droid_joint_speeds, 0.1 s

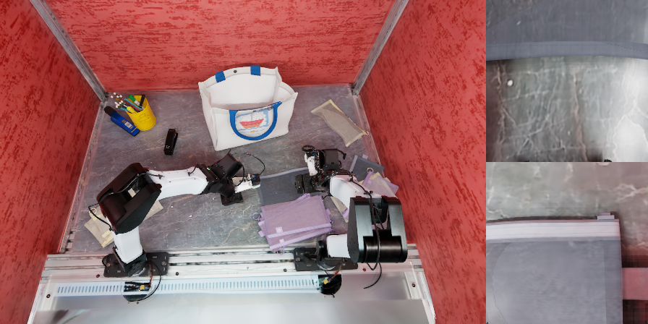R joints -2 79 30 -18 -11 -8, 271 -289 24, 38 15 -91, 17 -98 -9, 91. L joints -50 109 60 -18 12 27, 233 -31 17, 8 -43 -90, -98 -18 0, 45. Camera -115 -40 934, 47 -1 -88, -3 -100 -1

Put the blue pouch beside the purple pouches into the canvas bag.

[0.00, 0.00, 0.01, -0.01, 0.00, -0.01, 0.03, 0.01, -0.01, 0.00, 0.01, 0.00, 0.00, 0.51]
